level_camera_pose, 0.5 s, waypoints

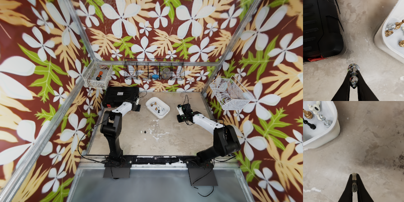R 267 817 459, -12 89 44, 96 0 28, 11. L -137 817 564, 10 89 45, 97 0 -22, 16. Camera 895, 1 78 63, 100 -1 0
R567704365488589544596500528011 L466704391510589545597500478016

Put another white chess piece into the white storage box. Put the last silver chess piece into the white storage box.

R566702364487589544596500528000 L466703389509589544598500479000
